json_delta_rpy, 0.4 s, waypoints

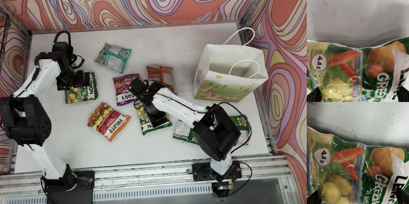R 258 -57 41, 0 0 -100, -92 -40 0, 93. L 408 278 49, 2 0 -100, 9 -100 0, 93. Camera 31 -43 890, 31 -2 -95, -7 -100 0

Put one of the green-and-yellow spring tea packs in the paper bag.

{"right": {"position": {"x": -2.1, "y": -1.0, "z": -21.7}, "rotation": {"roll": 0.2, "pitch": 0.8, "yaw": 0.1}}, "left": {"position": {"x": -2.2, "y": -2.0, "z": -29.1}, "rotation": {"roll": 0.0, "pitch": 1.8, "yaw": -0.1}, "grip": 1.00}}
